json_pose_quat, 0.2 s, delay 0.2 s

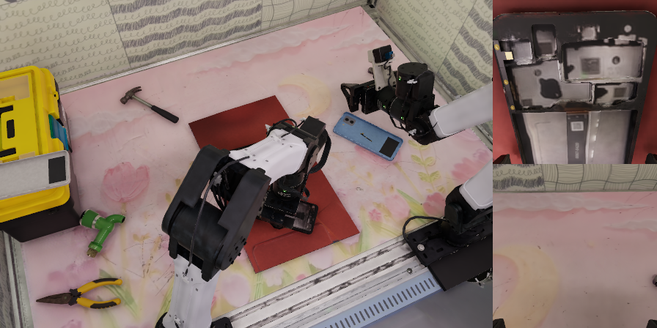R 394 -297 95, 92 1 -39, 1 -100 -2, 91. L 194 8 29, 0 0 -100, 74 -67 0, 90. Camera -122 236 837, 47 -21 -86, -40 -92 0
{"right": {"position": [0.394, -0.297, 0.095], "rotation": [0.009, -0.834, 0.002, -0.551], "gripper": 0.091}, "left": {"position": [0.194, 0.008, 0.029], "rotation": [0.000, -0.914, -0.406, 0.001], "gripper": 0.090}}

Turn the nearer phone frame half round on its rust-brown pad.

{"left": {"position": [0.194, 0.007, 0.017], "rotation": [0.008, -0.912, -0.411, 0.004], "gripper": 0.091}}
